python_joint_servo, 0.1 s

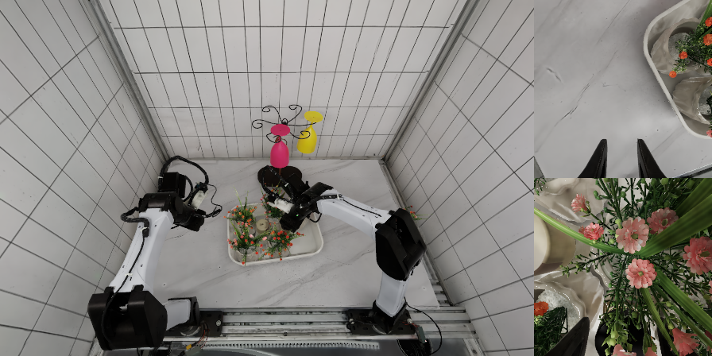R joints 39 108 84 -48 -6 -17, 318 -24 104, 17 27 -95, 84 -54 0, 59. L joints 3 73 67 -65 8 21, 274 293 185, 33 -13 -93, -36 -93 0, 24. Camera -120 59 882, 64 0 -77, -1 -100 0
right.servo_j([0.681, 1.885, 1.466, -0.842, -0.106, -0.288])
right.gripper.move(0.059)
left.servo_j([0.059, 1.276, 1.173, -1.128, 0.138, 0.370])
left.gripper.move(0.024)

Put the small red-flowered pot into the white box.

right.servo_j([0.679, 1.880, 1.469, -0.854, -0.106, -0.289])
right.gripper.move(0.060)
